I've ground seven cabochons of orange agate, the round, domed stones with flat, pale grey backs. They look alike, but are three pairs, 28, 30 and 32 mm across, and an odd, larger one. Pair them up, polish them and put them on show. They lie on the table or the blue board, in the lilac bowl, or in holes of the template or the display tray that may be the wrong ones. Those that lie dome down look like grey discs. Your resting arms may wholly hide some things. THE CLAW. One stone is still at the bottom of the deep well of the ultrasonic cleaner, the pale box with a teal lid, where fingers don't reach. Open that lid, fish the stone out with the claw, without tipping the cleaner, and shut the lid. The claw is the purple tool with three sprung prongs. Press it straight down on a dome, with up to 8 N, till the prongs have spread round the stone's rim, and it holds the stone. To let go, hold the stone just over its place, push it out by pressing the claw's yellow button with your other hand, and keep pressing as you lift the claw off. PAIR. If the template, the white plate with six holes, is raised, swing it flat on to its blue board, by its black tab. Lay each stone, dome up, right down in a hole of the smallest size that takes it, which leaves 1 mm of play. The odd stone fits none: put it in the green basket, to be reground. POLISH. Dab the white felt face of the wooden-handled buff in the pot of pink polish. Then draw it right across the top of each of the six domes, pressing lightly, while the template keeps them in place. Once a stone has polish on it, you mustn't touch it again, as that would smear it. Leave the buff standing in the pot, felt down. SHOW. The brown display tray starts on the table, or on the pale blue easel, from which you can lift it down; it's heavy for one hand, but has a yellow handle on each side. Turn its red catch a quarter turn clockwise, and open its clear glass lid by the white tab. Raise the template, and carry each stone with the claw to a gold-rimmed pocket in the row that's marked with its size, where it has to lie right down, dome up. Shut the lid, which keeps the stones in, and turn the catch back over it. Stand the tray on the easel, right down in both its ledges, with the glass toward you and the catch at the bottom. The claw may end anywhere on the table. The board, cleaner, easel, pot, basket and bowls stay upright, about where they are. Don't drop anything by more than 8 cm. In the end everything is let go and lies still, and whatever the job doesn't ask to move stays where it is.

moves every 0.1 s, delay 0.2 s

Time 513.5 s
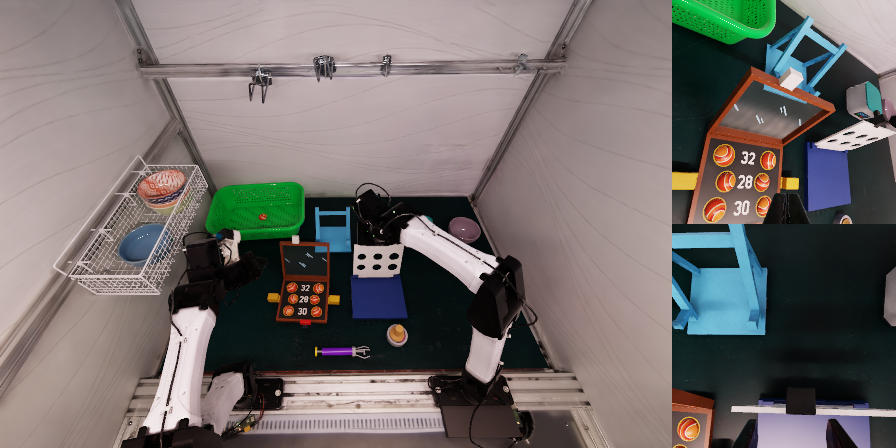C549 R524668381495584553600504503041 L449658352542557570578438504000

R502506504
R501506504
R500509505499500499500
R499509505
R499509505
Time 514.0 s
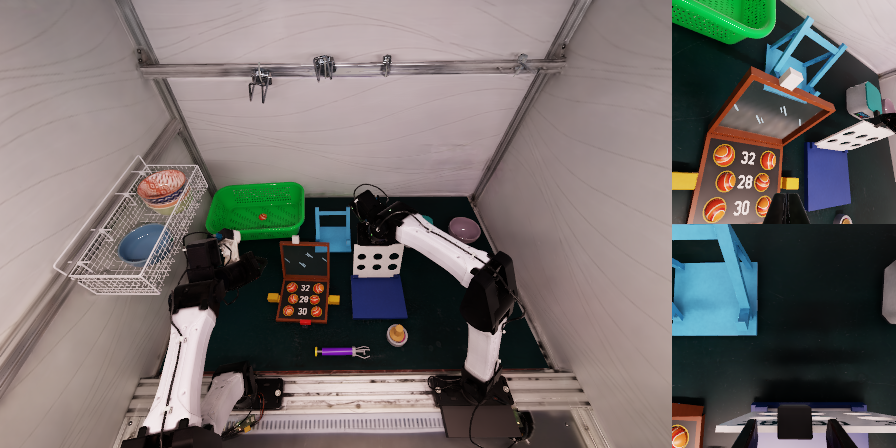C549 R525672383498586551600502501041 L449658352542557570578438504000

R499506505
R498502504
R498501503
R498502502
R498502501
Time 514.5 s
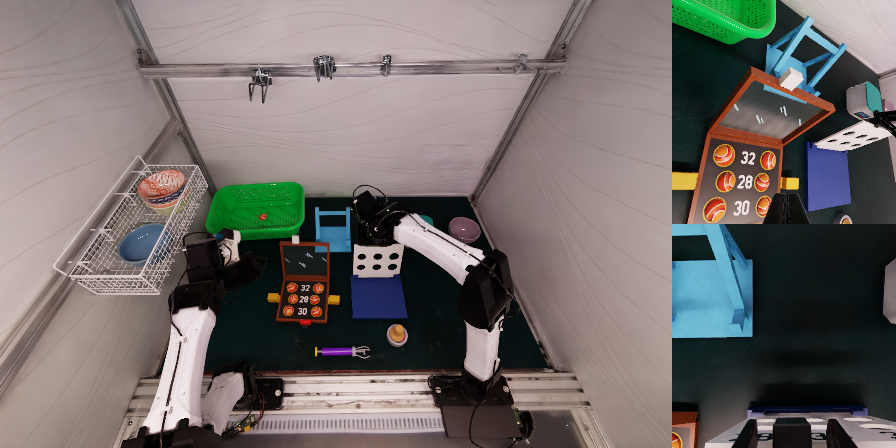C549 R526674384499587550600501500041 L449658352542557570578438504000

R498502501
R498502501
R498502501
R499503500
R499503500
R500503499
